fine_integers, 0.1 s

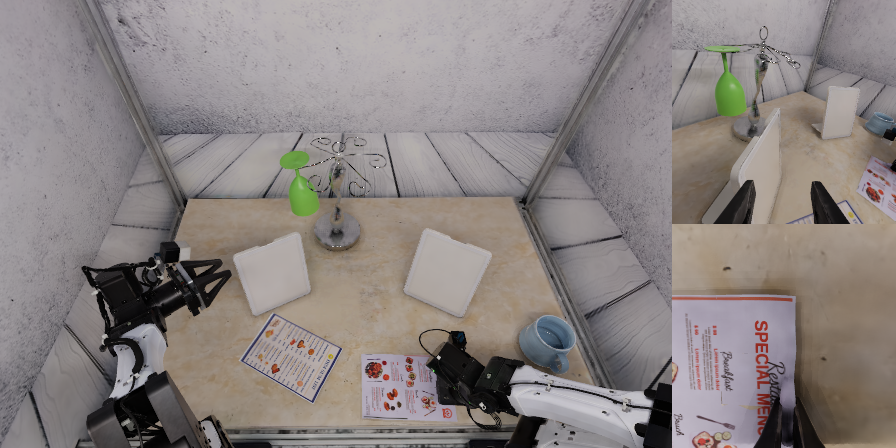R 146 -196 14, 33 0 -94, -4 -100 -2, 8. L 309 309 255, 63 -77 -6, -75 -63 20, 38. Camera -131 73 903, 66 -1 -75, -1 -100 0
14633,-19579,1439,-30875,664,-5259,813,30862,30914,25467,17687,-6345,15211,3817

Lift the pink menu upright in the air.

14089,-20027,1252,-31438,537,-4861,0,30862,30914,25466,17697,-6340,15213,3772
